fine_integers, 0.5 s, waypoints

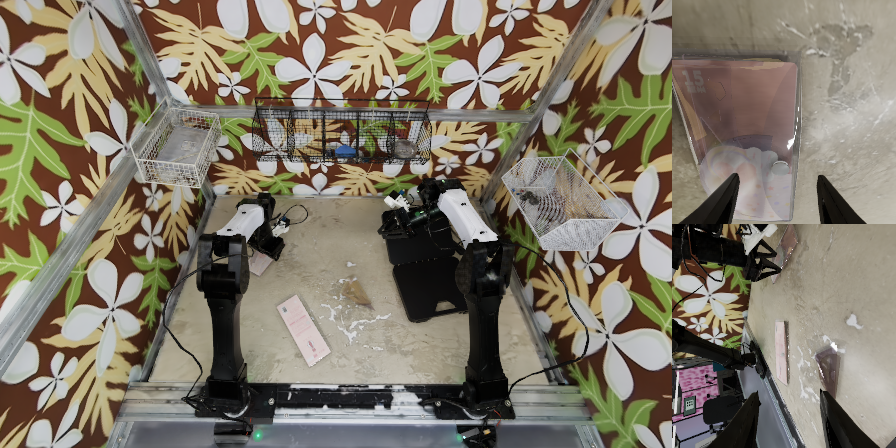R 420 -94 186, -16 86 -49, 27 -44 -86, 45. L 437 282 34, 0 0 -100, -50 -86 0, 58. Camera -103 56 882, 63 0 -78, 1 -100 1
42039,-9414,18564,-20467,-3793,-35,4526,43745,28227,3418,-30304,8155,-3,5754

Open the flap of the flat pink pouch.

42055,-9412,18556,-20467,-3794,-35,4652,43446,28100,1843,-30443,7904,274,5446
